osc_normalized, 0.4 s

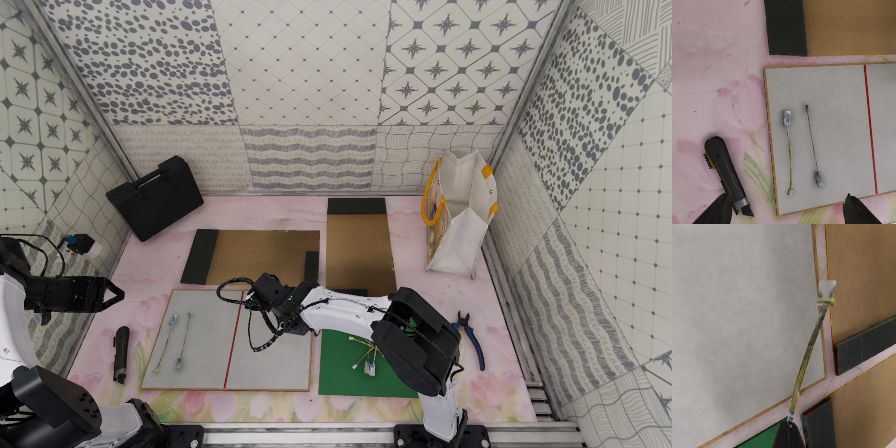R 285 15 75, 51 5 -86, 85 -17 49, 1. L 236 400 229, 42 -25 -87, -11 -97 22, 63. Camera -116 -79 896, 63 0 -77, 0 -100 0

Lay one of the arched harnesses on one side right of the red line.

[0.084, 0.165, -0.091, -0.125, -0.154, 0.157, 1.00, 0.000, 0.000, 0.000, 0.000, 0.000, 0.000, -0.31]
